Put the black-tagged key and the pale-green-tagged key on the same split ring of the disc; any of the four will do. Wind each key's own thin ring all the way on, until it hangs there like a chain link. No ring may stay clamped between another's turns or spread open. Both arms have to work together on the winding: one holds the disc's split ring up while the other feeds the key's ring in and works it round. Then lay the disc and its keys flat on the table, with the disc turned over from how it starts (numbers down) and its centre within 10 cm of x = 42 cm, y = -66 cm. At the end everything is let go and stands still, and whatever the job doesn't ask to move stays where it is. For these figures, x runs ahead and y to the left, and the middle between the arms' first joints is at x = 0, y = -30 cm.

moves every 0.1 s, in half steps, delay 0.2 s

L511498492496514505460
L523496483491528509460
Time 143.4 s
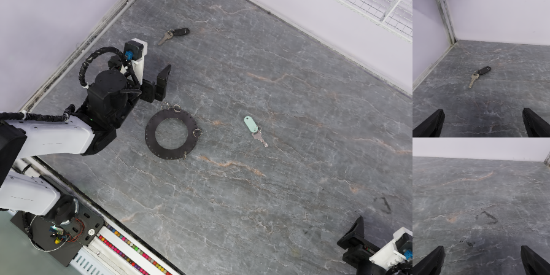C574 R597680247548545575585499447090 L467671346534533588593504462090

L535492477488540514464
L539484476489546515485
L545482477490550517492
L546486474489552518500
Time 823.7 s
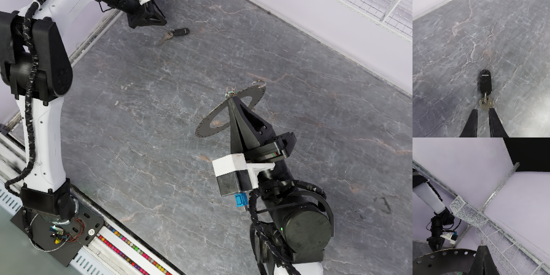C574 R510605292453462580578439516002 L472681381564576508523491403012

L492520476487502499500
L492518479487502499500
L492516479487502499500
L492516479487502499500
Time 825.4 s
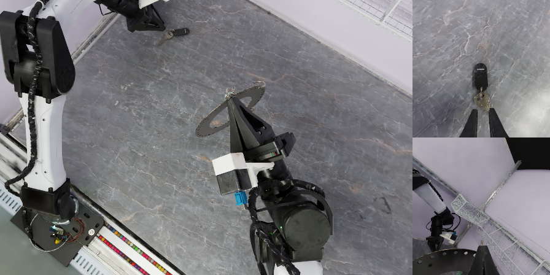C574 R510606293453463580577439517002 L471684379563577503522485403012

L509514506499500491500
L509512509500500490500
L509510509501500492500
L507510510500500490500
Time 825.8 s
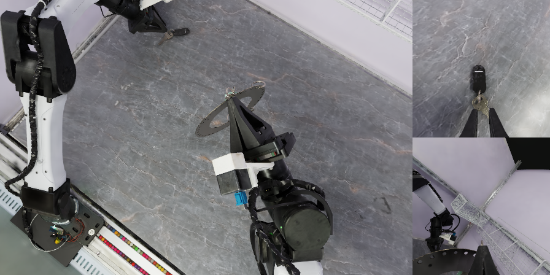C574 R510606293453463580577439517002 L472685379566575501520483404012

L507512510500498490500
L505510511501498492500
L503506510501498494500
L500502510
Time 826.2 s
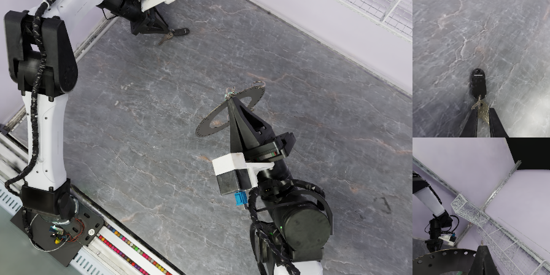C574 R510606293453463580577439517002 L473687379569572500519482403012

L499500508
L497498510
L497496510
L499496508
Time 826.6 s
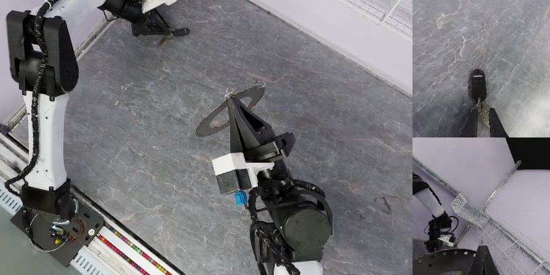C574 R510606293453463580577439517002 L474688379570571500518482403012

L498496507
L501498504
L501498504
hold
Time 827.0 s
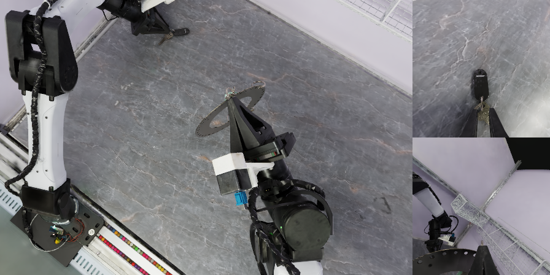C574 R510606293453463580577439517002 L473688380570571501519482404012

hold
L501496502
L501496502
hold
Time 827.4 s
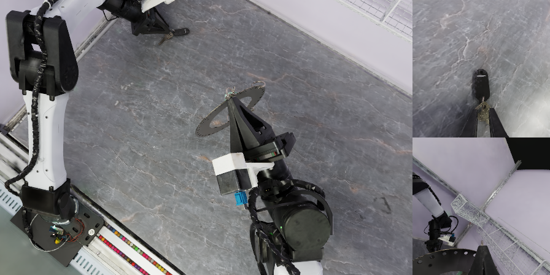C574 R510606293453463580577439517002 L473688380570571501519482404012

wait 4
L502502499
L504504499
L506508498
L509510499
L510514497
L511516495
L508518494
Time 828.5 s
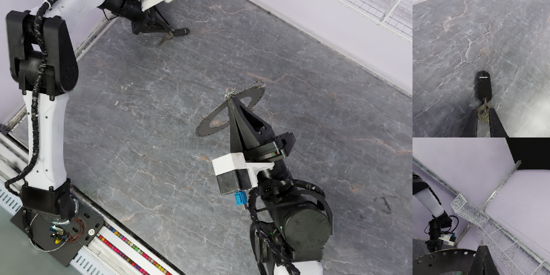C574 R510606293453463580577439517002 L474688381571571502520483403012

L505518494
L506518491
L506518491
L506516491
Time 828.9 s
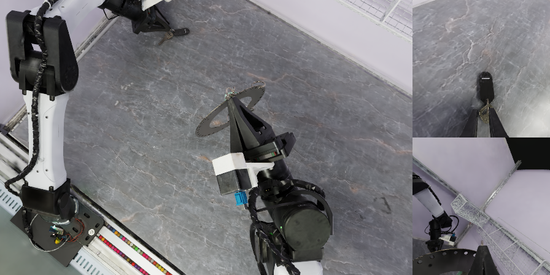C574 R510606293453463580577439517002 L474688382571570503520484403012

L505516489
L505516489
L505512489
L504508495
hold
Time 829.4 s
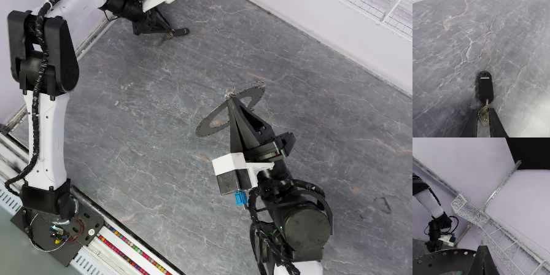C574 R510606293453463580577439517002 L474689381571571502520483404012

hold
hold
hold
hold
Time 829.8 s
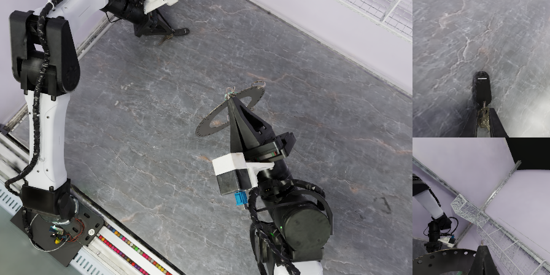C574 R510606293453463580577439517002 L475690380571571501520482404012

hold
L500502500
L500502500500500500487
L500502500500500500487
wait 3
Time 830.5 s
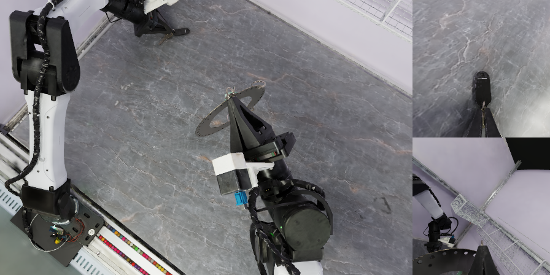C574 R510606293453463580577439517002 L475690381571571501520482404002

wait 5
L499500498498494511498
L498500497498488521498
L498500497497482530498
L495500494496480538498
L490500493495478544498
L482498493493476545498
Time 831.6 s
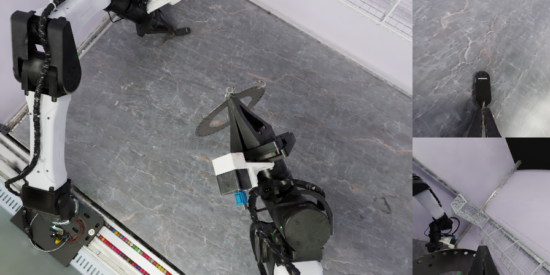C574 R510606293453463580577439517002 L476690381567574503524482405002

L478498494491474546498
L475498493490472547498
L472498493487472547498
L471498491486472545498
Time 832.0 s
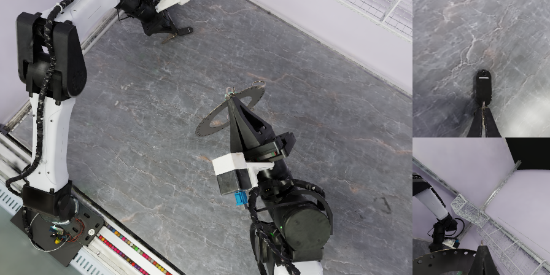C574 R510606293453463580577439517002 L478690380555584507534485407002

L476498495489480533498
L478498494492486523498
L479498495495490514498
L483498497497494510498
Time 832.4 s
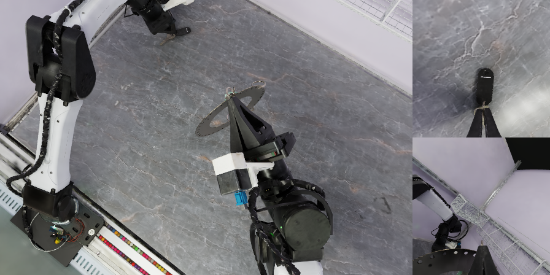C574 R510606293453463580577439517002 L477690380540592507545487412002

L486498501499496508498
L486498501499496508498
L488498501500498507498
L494498502
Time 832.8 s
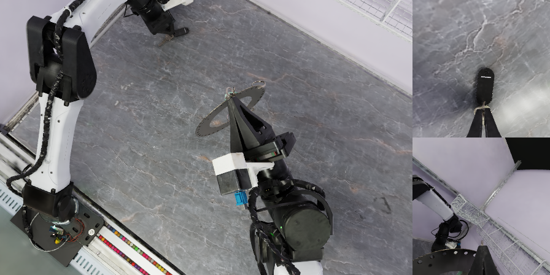C574 R510606293453463580577439517002 L475690379536593506548487413002

L498498501
L498498501
L501498502
hold
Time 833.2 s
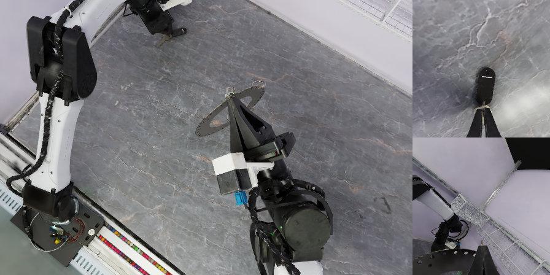C574 R510606293453463580577439517002 L474690379533594506549488414002

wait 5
L501498502502500499514
L501498502500500500506
L500498500
hold
hold
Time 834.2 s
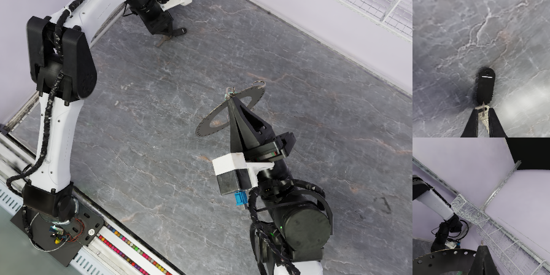C574 R510606293453463580577439517002 L474689379533594506549488414008

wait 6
L500500500506498488500
L500500500512498476500
L500496497518496467500
L504476509526496461500
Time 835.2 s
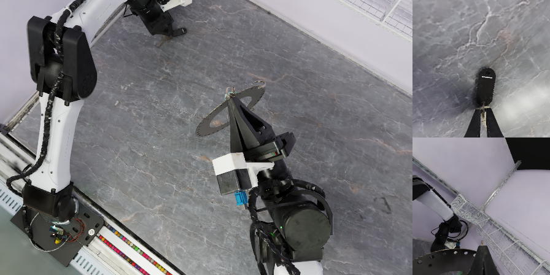C574 R510606293453463580577439517002 L474691378534594506549488414006

L506478515528494457500
L507480517528496457500
L506480518528496457500
L506482518529496459500
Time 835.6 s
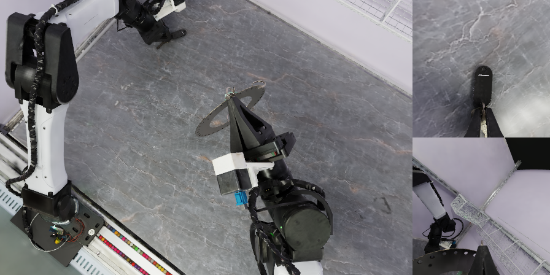C574 R510606293453463580577439517002 L474692376546588512549486414006

L506482515529496459500
L505484514529494459500
L504486512529494459500
L503486510528494460500
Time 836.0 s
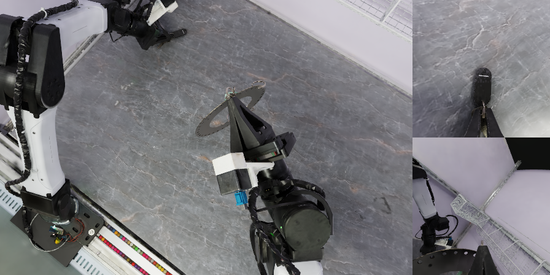C574 R510606293453463580577439517002 L474692377563574524549486414006

L501486509520496470500
L499488506513498483500
L498488504509498491500
L498490501505500494500
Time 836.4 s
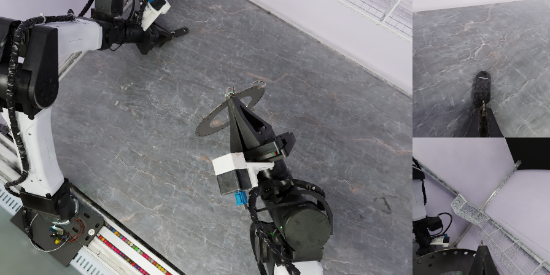C574 R510606293453463580577439517002 L475692378573560532549487414006

L498490501506500495500
L498490501506500495500
L498490501505500496500
L498490501
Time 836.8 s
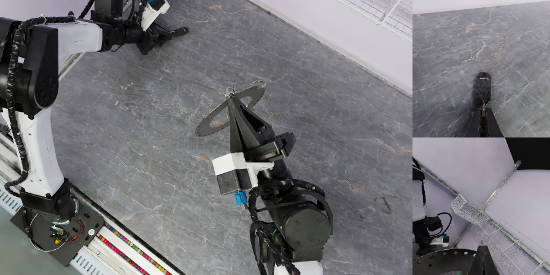C574 R510606293453463580577439517002 L475691378574558534549487414006

L498490501
L498492501
L500492500
L500492500
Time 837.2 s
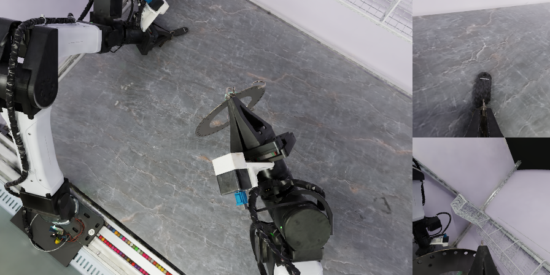C574 R510606293453463580577439517002 L474691378575557534549487414006

L500492500
L503490500503500498500
L503488500506500495500
L504486502507500492500
L504484505509500491500
L503482508510500490500
L504480509511500492500
L506482508510500493500
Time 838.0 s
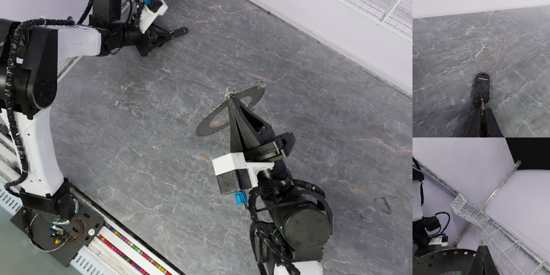C574 R510606293453463580577439517002 L474691377576554535549487414006

L506482508508500497500
L505486506506500498500
L504488505
L504488505
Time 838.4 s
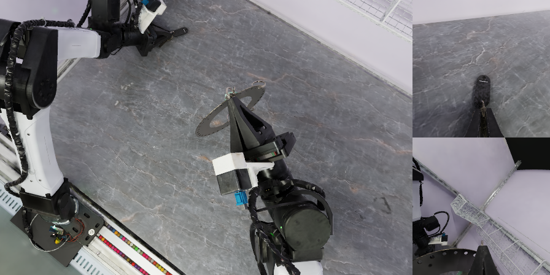C574 R510606293453463580577439517002 L475690378577552537549488414006

L504490505
L502490503
L502492503
L503496500
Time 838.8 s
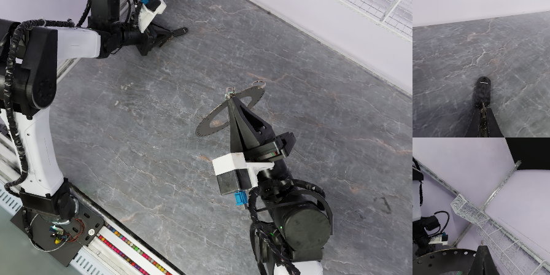C574 R510606293453463580577439517002 L475690378577551538549489414006

hold
hold
hold
hold
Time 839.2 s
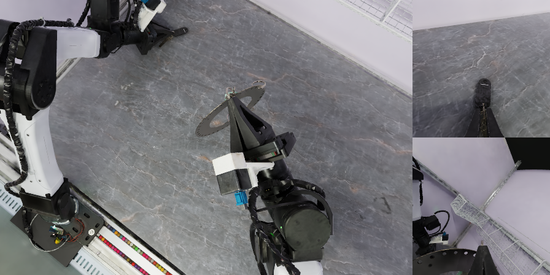C574 R510606293453463580577439517002 L475689379578550538549490414006

L502502499
L502504499
L500504500
L500504500
L500504500
L500504500
L500506500
L500504500
L500504500
L498504501
L498504501
L500504500
L500504500
L500504500
L500504500
L499506498
L499508498
L499508498
L499508498
L499508498
L499508498
L499508498
L499508498
L499508498
L499508498
L499508498
L499506498
L502506499
L500504500
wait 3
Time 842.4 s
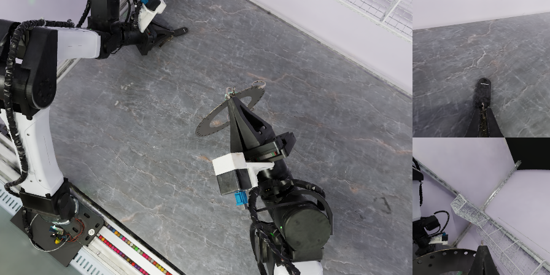C574 R510606293453463580577439517002 L475689378578550538549490414006

hold
L500500500500500500494
L500500500500500500494
hold
hold
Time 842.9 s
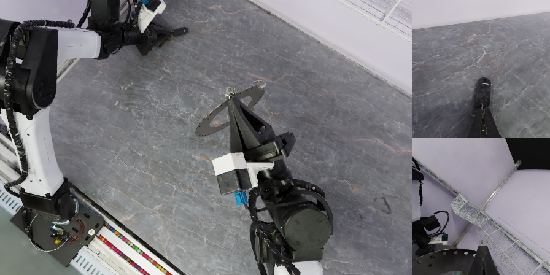C574 R510606293453463580577439517002 L475689378578550538549490414002

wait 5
R500504500500500497499 L500492500
R500508500501502494499 L500484500
R500520500500502490499 L503462490
R500532500501504484499 L503442480
R500546500502506479499 L507420465496502508499
R500562500501508474499 L511400455496504518499
R500564500499506478499 L514408458497504520499
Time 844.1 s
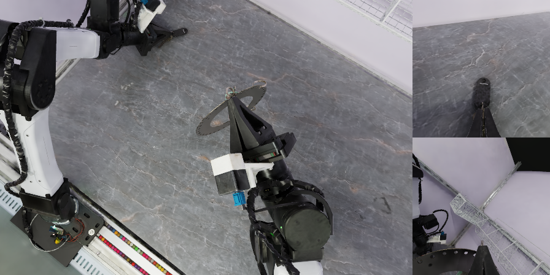C574 R510606293453463580576436515002 L474688377577551538550488414002

R500570503499506476499 L518418450497506522499
R500576503500508473499 L516428444494504526499
R500574503500506473499 L510436446494504526499
R498580501499508471499 L515430439497504527499
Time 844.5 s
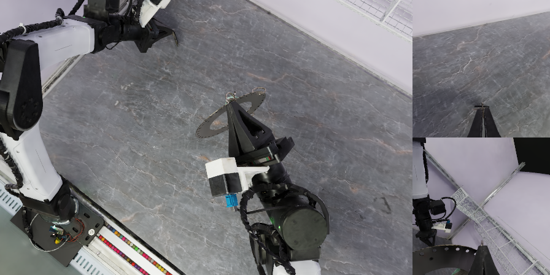C574 R510611293453466581570429511002 L477677370573559534549489413002

R500582500502508469499 L516428437497504527499
R499576498502506472499 L512438439498502524499
R499580498502508469499 L514440435496504525499
R499580498501508467499 L514442431496502525499
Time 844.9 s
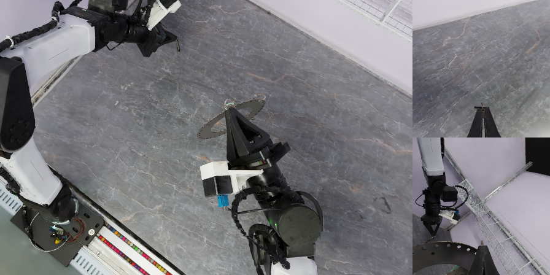C574 R510618293453471583562422508002 L480671362567568530548491413001

R499574496503508470499 L511446437498502524499
R500578497502508469499 L514440431498502524499
R500580497504510468499 L512438429496500525499
R500572497503510470499 L508442437497498522499
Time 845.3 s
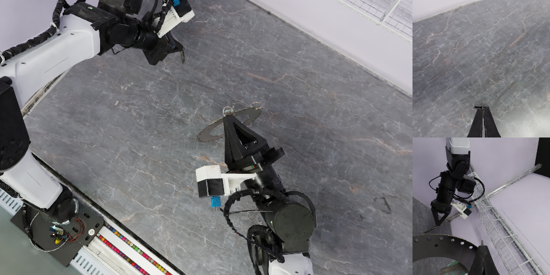C574 R510628293452477585550414505002 L485666351559577525545494411001

R500572497503510470499 L509440431495498524499
R502572496503510470499 L506442426493498525499
R501564494503508473499 L503446433494498522499
R501566494501508474499 L504444428495498524499
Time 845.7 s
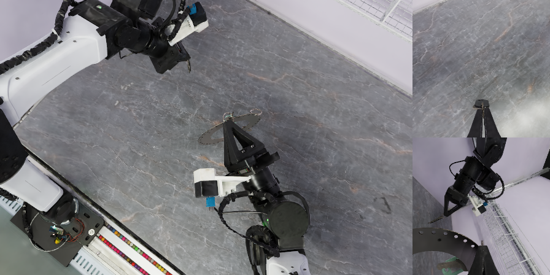C574 R511636294453482587539408501002 L490660341550584521543496410001

R498564494504508475499 L503446423493496525499
R497556492502506479499 L500450433495496521499
R497558492502506479499 L501456427492496523499
R496554491502506479499 L500466423492494526499
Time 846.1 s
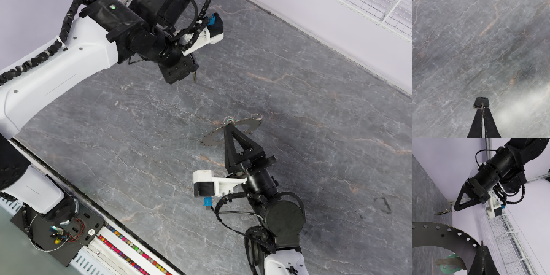C574 R512643294455485588528404498002 L495655331542589517541498409001

R496544491503504483499 L496472444494494522499
R496540491501502487499 L503484436491494524499
R496534491500502490499 L502496434487492529499
R496530491500502493499 L507496428488492531499
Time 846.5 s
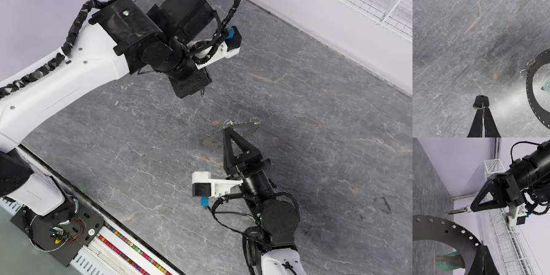C574 R512648294457488589521402497002 L499649321536592515540499408001

R496530491498500494499 L508494422488494528499
R495528489 L497494435490492527499
R496526488 L489496451493490520499
R495526489 L487498462496492515499
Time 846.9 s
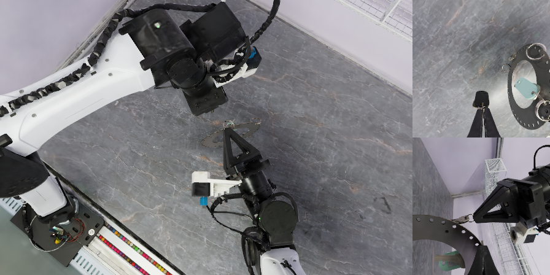C574 R512649295458488590518402495002 L504649310525596509540498408001

R495526489 L486498468498494511499
R497522492 L489496471500496510499
R496512495 L489496475499496508499
R498502497 L489496478500496507499
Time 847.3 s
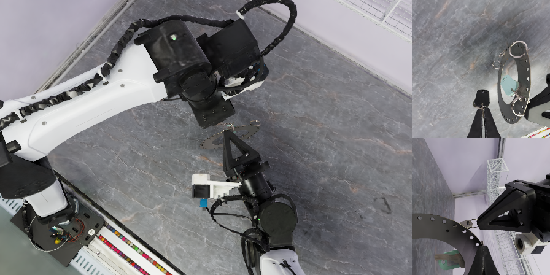C574 R512651294458489590517402496002 L506649304520598507541498409001

R498498497 L490496480500496507499
L490496480500496507499
L490496483500498507499
L486496488500498507499
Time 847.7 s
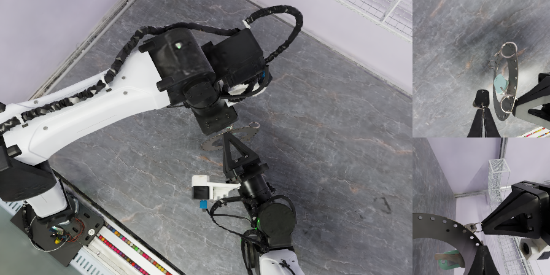C574 R511652293457490590516401496002 L507650301520598507542498409001

L482496493500498507499
L482496496500498507499
L482496496501498509499
L482496496501498509499
